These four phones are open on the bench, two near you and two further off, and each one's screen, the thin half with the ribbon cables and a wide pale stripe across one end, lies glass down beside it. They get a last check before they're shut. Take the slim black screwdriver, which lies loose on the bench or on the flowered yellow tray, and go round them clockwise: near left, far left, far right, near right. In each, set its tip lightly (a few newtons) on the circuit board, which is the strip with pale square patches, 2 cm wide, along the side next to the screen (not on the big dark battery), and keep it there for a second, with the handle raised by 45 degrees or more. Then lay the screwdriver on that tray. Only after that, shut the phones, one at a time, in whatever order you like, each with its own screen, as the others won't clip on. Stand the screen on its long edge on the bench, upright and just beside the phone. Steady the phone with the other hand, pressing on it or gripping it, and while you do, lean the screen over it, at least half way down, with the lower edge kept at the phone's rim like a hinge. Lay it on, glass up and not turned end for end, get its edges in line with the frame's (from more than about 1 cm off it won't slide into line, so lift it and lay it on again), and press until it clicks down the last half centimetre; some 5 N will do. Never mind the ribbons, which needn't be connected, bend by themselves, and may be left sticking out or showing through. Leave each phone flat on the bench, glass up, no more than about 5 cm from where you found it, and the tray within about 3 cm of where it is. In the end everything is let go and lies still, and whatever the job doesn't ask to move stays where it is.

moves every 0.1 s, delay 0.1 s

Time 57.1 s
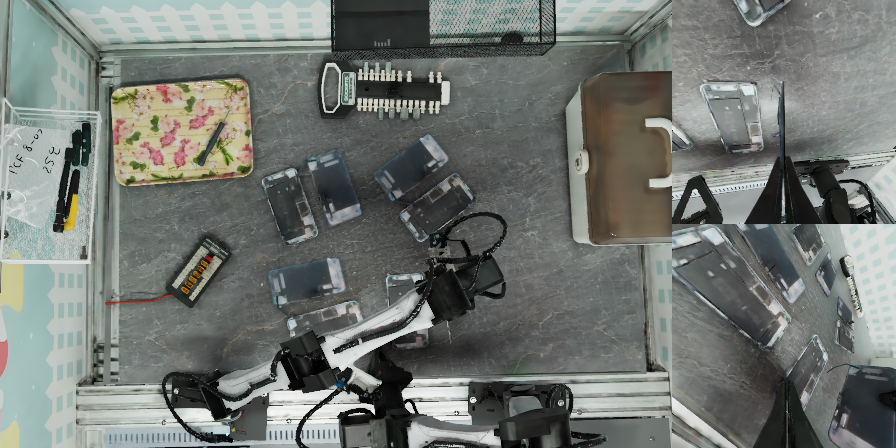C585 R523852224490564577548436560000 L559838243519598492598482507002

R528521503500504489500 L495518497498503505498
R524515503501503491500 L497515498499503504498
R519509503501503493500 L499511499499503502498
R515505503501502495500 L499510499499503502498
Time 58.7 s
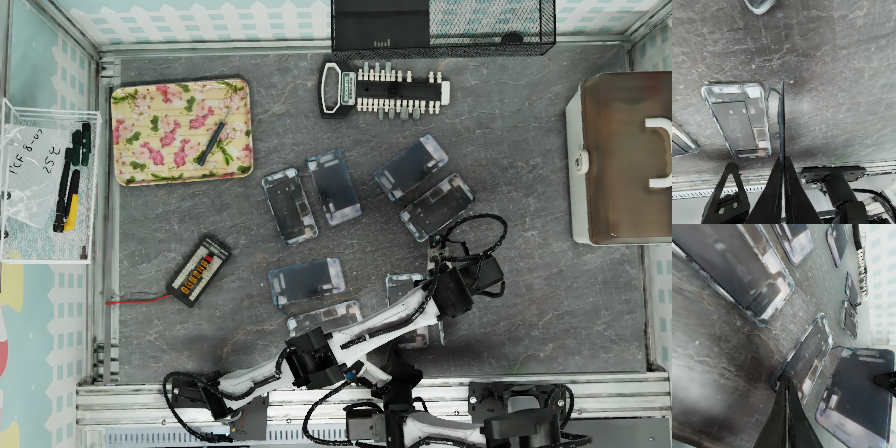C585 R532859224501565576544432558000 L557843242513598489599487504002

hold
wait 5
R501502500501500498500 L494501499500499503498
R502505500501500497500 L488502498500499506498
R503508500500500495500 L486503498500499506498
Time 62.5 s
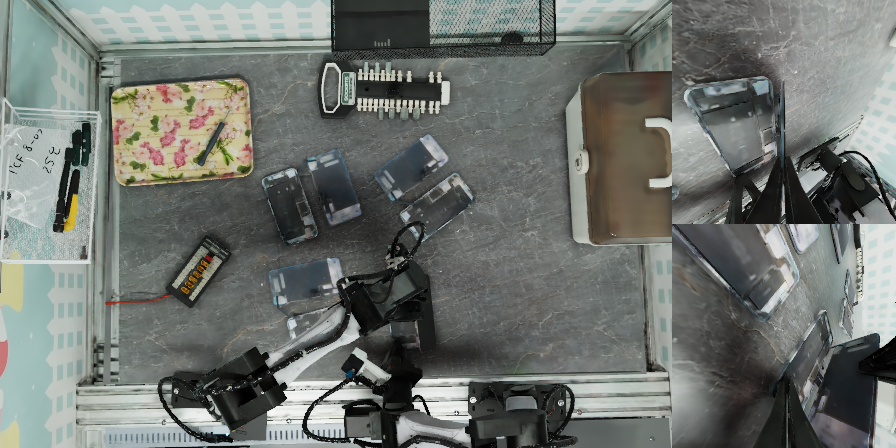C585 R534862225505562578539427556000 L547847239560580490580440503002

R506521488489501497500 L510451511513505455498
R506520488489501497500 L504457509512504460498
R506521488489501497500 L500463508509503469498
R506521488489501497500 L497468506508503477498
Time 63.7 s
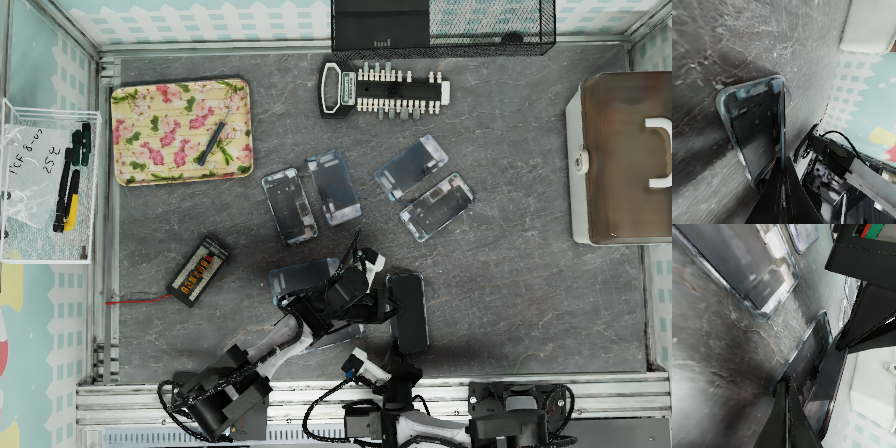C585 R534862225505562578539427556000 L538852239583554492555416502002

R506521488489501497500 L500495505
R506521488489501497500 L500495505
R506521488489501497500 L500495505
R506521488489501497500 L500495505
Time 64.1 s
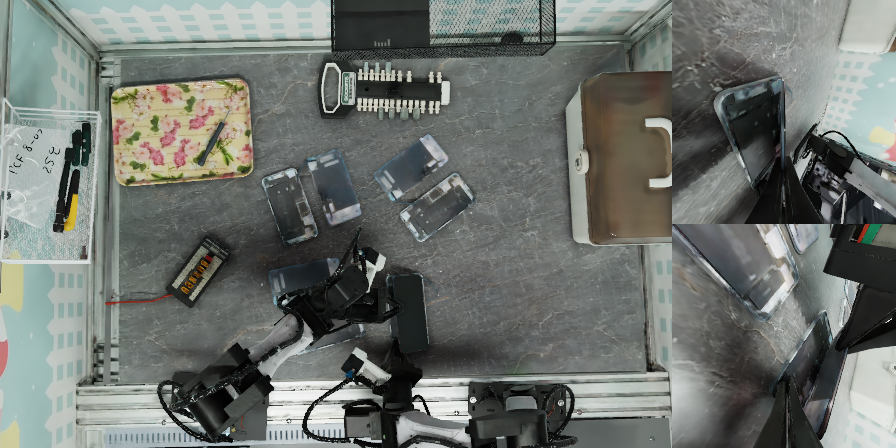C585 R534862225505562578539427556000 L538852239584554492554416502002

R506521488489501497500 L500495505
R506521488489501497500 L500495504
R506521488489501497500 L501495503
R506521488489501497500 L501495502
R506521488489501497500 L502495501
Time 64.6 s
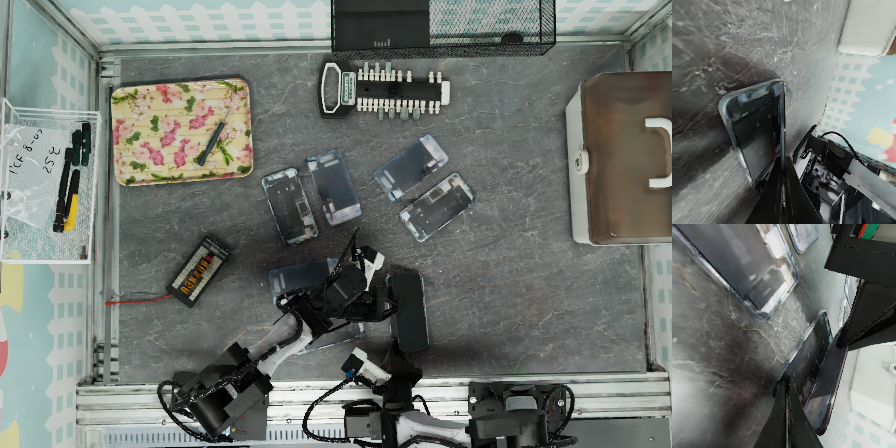C585 R534862225505562578539427556000 L538852239584554492554416503002

R506521488489501497500 L502495501
R506520488489501497500 L502495501
R506521488489501497500 L501496501
R506521488489501497500 L501496501
R506521488489501497500 L501496501
R506521488489501497500 L501496501
R506520488489501497500 L501496501
R506521488489501497500 L501496501
R506521488489501497500 L501496501
R506521488489501497500 L502496501
R506521488489501497500 L501497501
R506521488489501497500 L501498501
R506521488489501497500 L501498501
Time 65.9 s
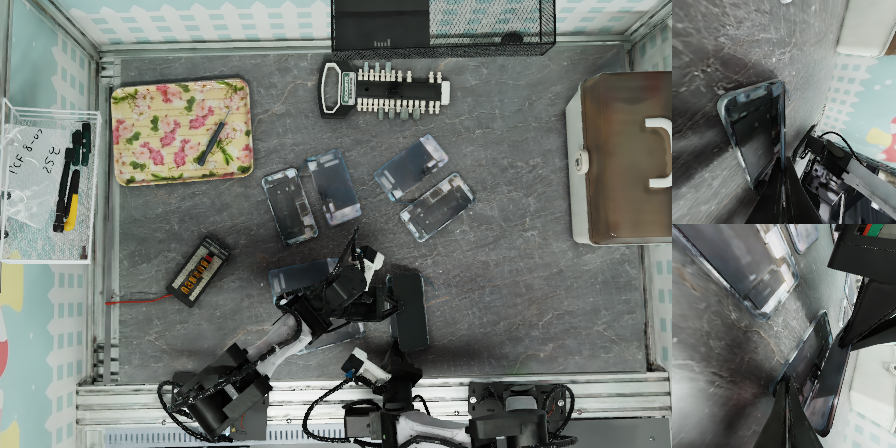C585 R534862225505562578539427556000 L538851240584553493553416503002

R506521488489501497500
R506521488489501497500 L501499501
R504509493494501499500 L501499501
R502497499499501502500
R503487494499503504500
R504477489499505505500
R498472478499503505500 L501499500500501500517
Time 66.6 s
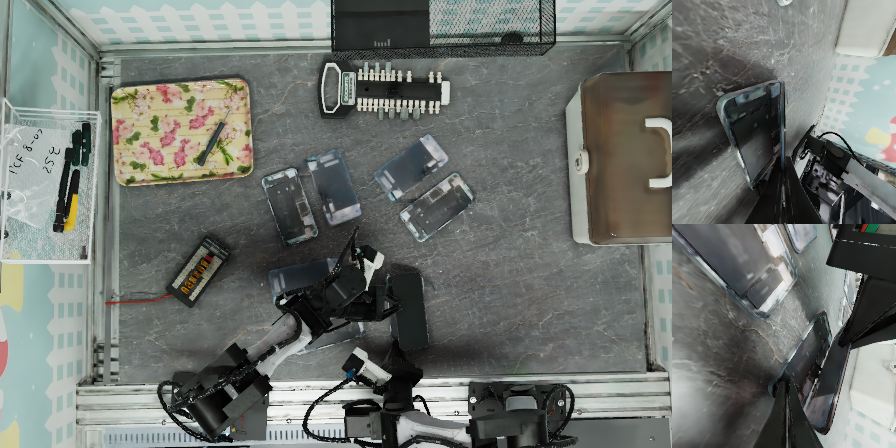C585 R534861225506562578540427555000 L538851240585553493553415503002

R490471469499501505500 L501499500500501500517
R488478470498498504500 L500501499500501501521
R491485477498499503500 L499503498500501502509
R498493487 L494509496498501508505
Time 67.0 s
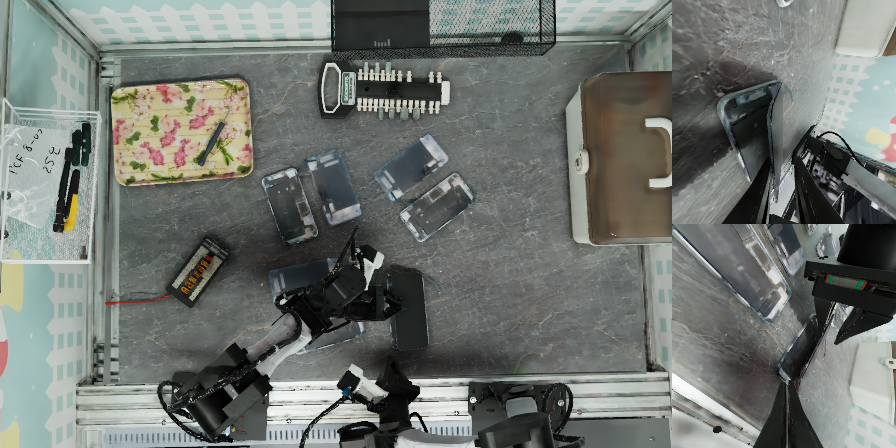C585 R530853218501562579544429555000 L538851240585553493553415503024

R500496491 L488516494496501515500
R502499493 L491512497497501519500
R501500493 L495507500498501520500
R500500493 L496504500499502519500
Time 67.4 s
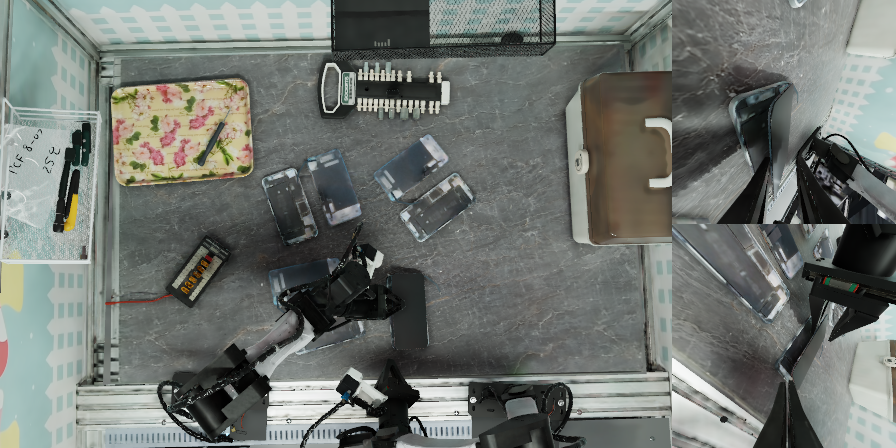C585 R529852217501562579545429554000 L537852241580560492560420503026

R500500493 L494507497498502519500
R500501494 L489516491497501521500
R501502496 L485521489496501522500
R501502498 L484523489495501522500
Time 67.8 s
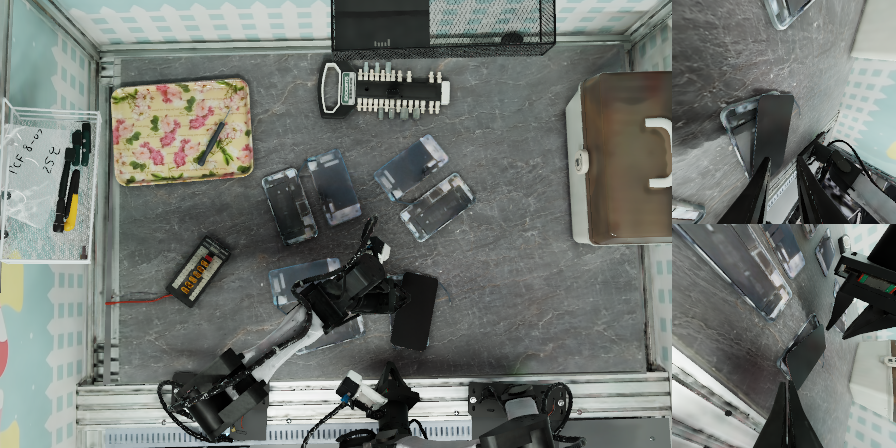C585 R529851216501562578545430555000 L539848243573568494568427501026

L484523490495500521500
L487521491496501519514
L489518490496501516514
L489516490496501514527
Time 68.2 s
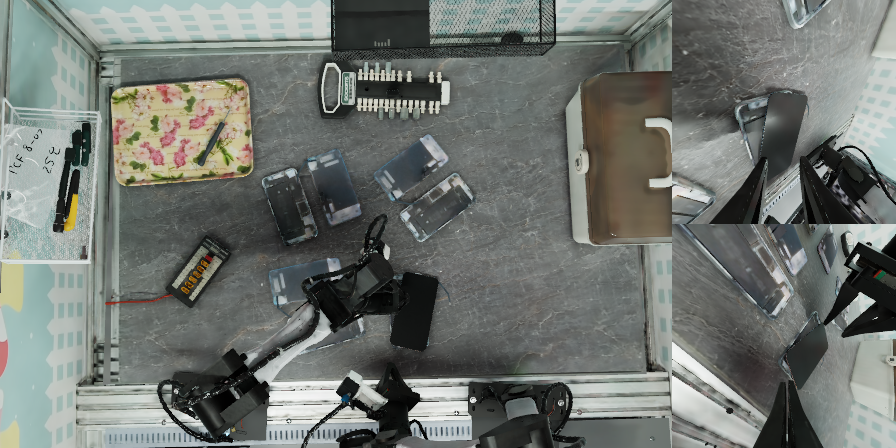C585 R529852215502563577545430556000 L538849243564576493577436501036

L487516489495501512521
L485506489495501511511
L484496489495500511500
L502483497500498504500
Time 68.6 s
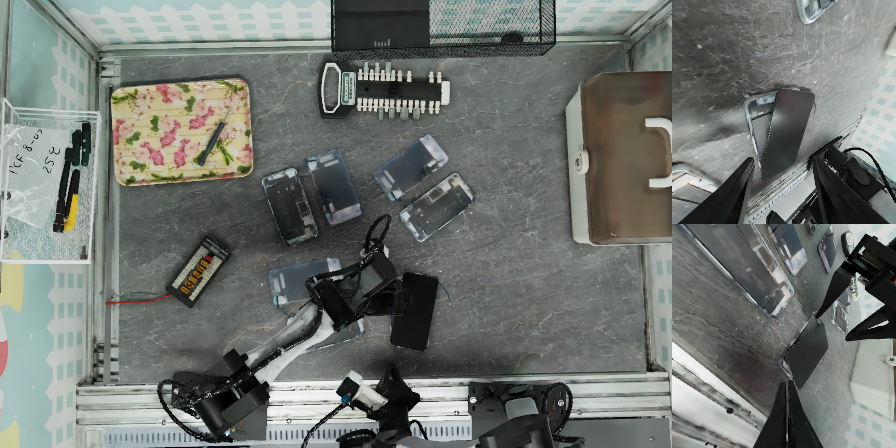C585 R529852215502563577545430556000 L536849242560580492580440503059

L520474504506497497500
L529486498506498497471
L533501490504500499471
L520520486500500504460
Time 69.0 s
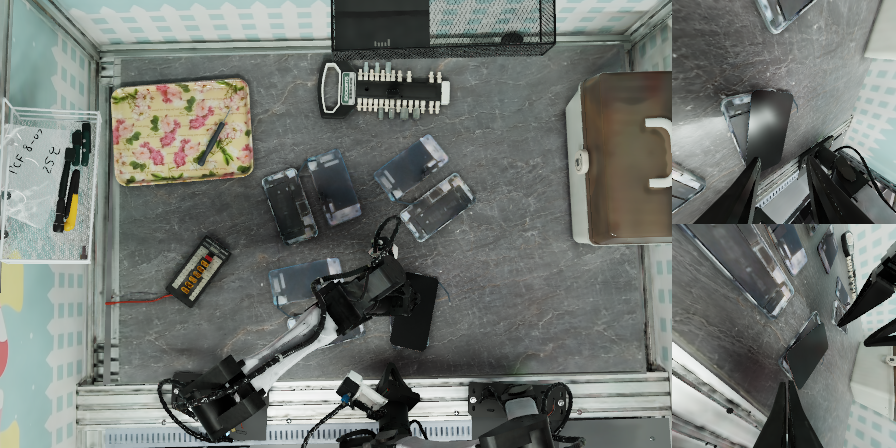C585 R529852215502563577545430556000 L542842243563578496578437499039

L507535486497500509468
L495540490495499511482
L490538491495498511500
L490530492496498509500
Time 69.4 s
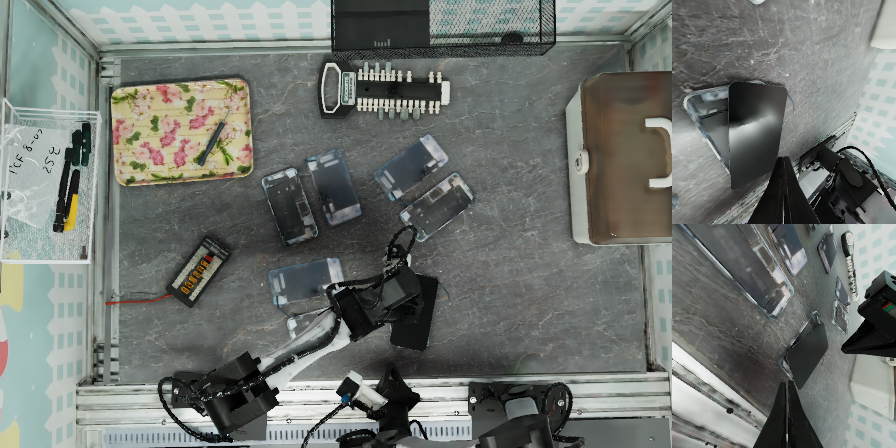C585 R529852215502563577545430556000 L546847240562579494579438498000

L491525492496499508500
L492520493497499507500
L493519493497499507500
L493519493497499507500
L493519493497499507500
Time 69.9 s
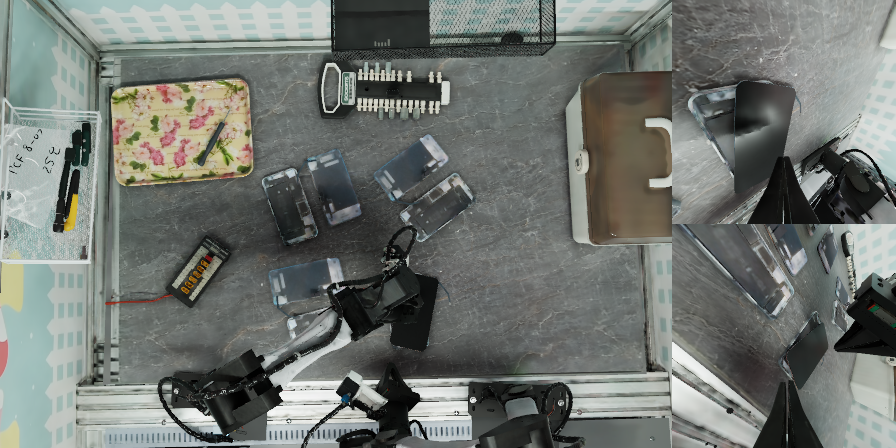C585 R529852215502563577545430556000 L546849239560580494580440499000

L493517493497500506500
L494512495498500505500
L495506497499500503500
L497502498
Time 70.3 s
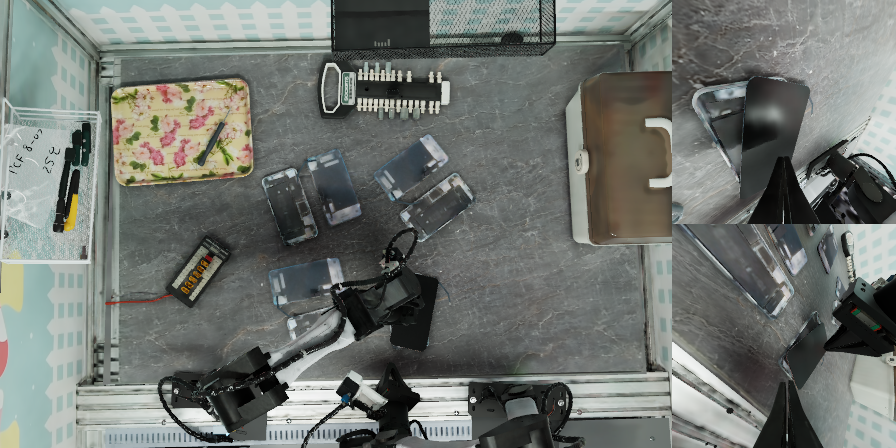C585 R529852215502563577545430556000 L545853238557582493582443501000

L498501498
L498500499
hold
hold
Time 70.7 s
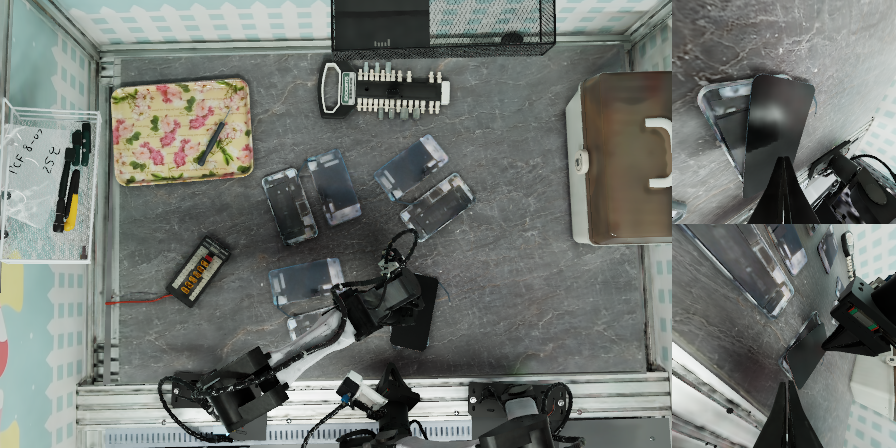C585 R529852215502563577545430556000 L544854238555583492583444501000

hold
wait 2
L490503499501502510514
L478508497503504520508
L482499499508509530523
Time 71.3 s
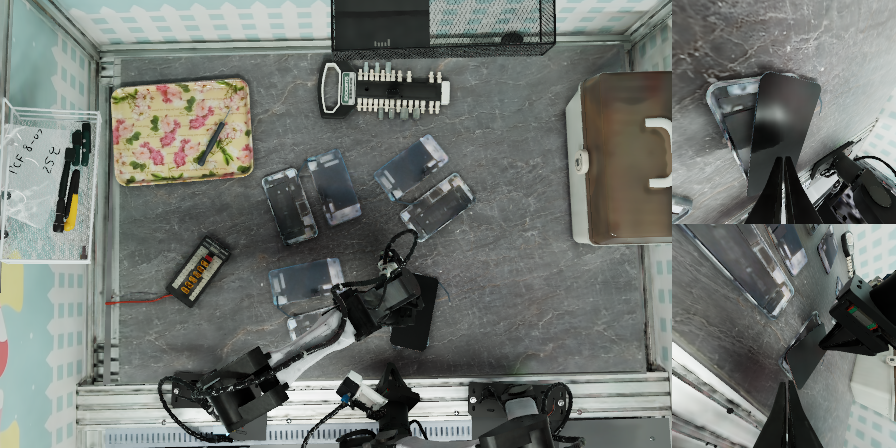C585 R529852215502563577545430556000 L542854237552585492586448501006

L489491501511514536516
L507485504513516532532
L516485505513515527522
L507502502508511522532
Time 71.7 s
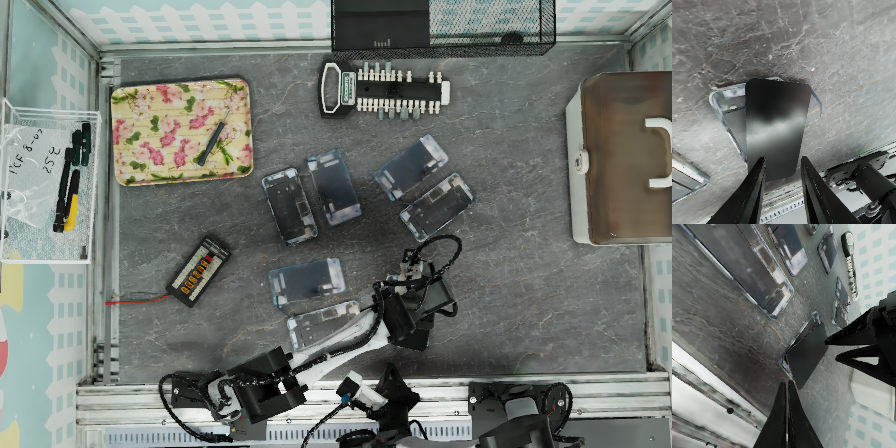C585 R529852215502563577545430556000 L547850238529596498595471485040

L499515500504507518521
L485524498500504516537
L484524498498502513527
L489514500499502508514
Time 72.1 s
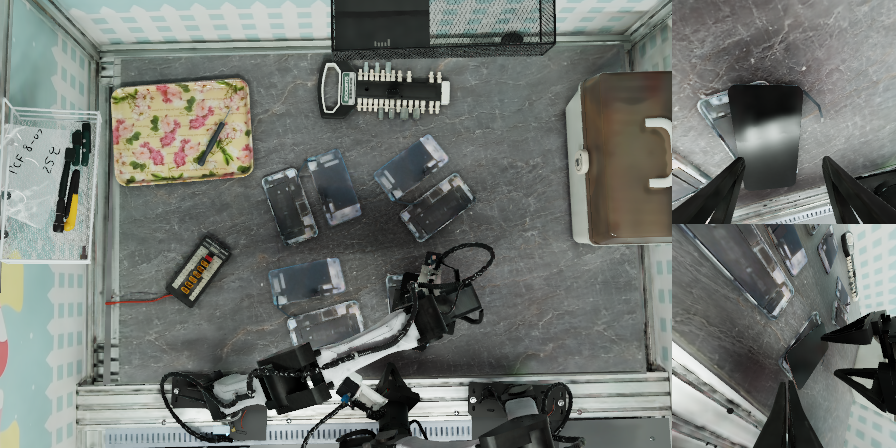C585 R529852215502563577545430556000 L550853237514599500597487478085

L494506502500501504500
L496502502501501503500
L496502502501501503500
L496502502501501503500
L496502502
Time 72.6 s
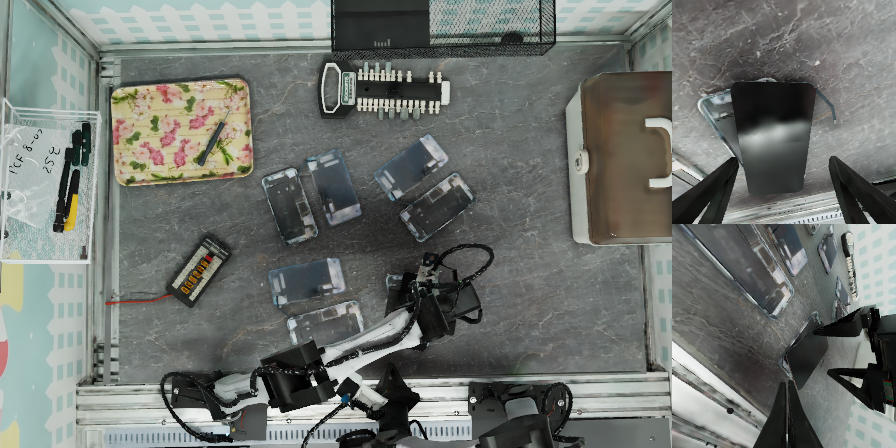C585 R529852215502563577545430556000 L548855237510599499597490477092

L497502502
L499502502
hold
L502499501
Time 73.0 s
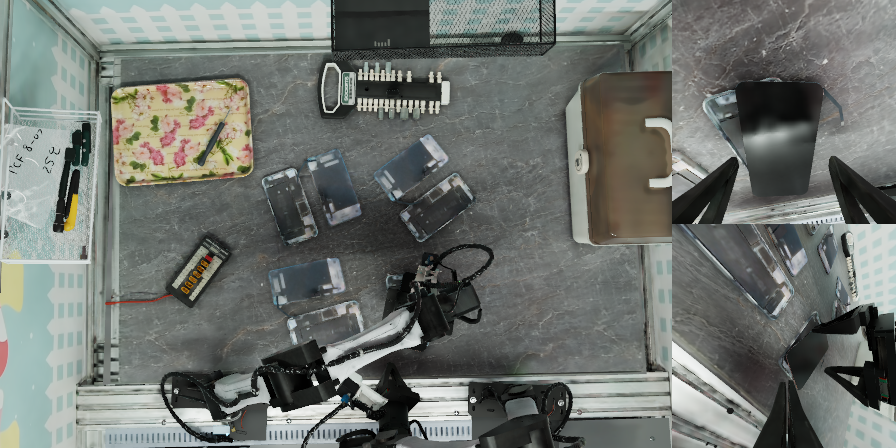C585 R529852215502563577545430556000 L547856237508600500597492476092

L501498500
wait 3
L500502500
L499505499499500501500
L499506499
L498508499
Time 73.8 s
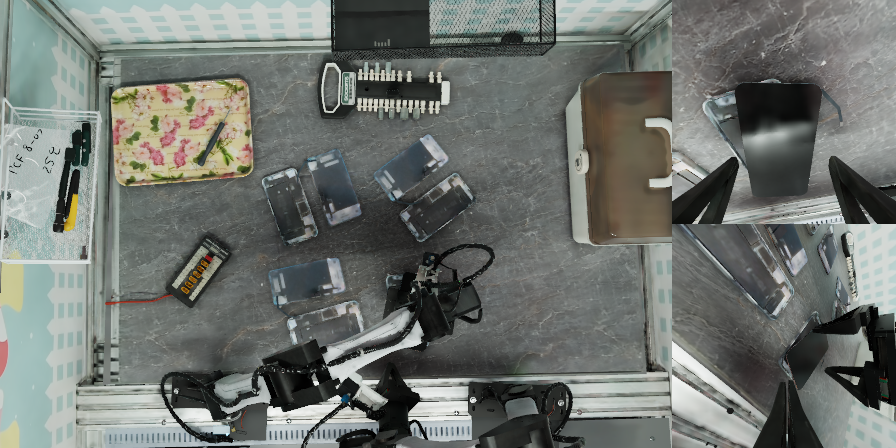C585 R529852215502563577545430556000 L547856238508600500597493476092

L498510499499500502500
L498511499
L497513498498500503500
L497513498498500503500
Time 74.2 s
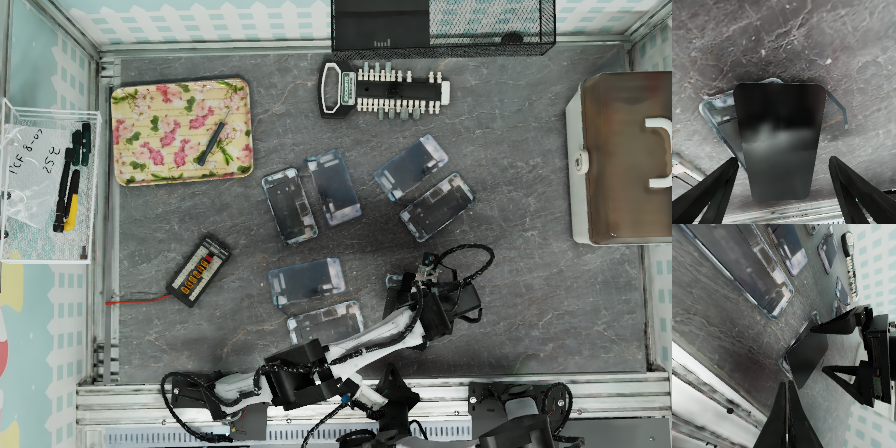C585 R529852215502563577545430556000 L547858237506600499597494476092

L498511498
L498510498499500502500
L497510498499500502500
L498508498
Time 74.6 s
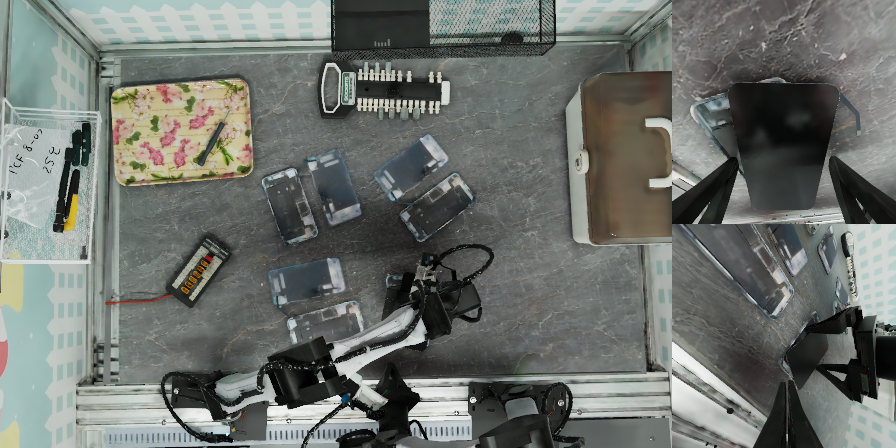C585 R529852215502563577545430556000 L546860237504600498597496476092

L497510498499500502500
L496512498498500503500
L496512499498500503500
L496514498498500504500
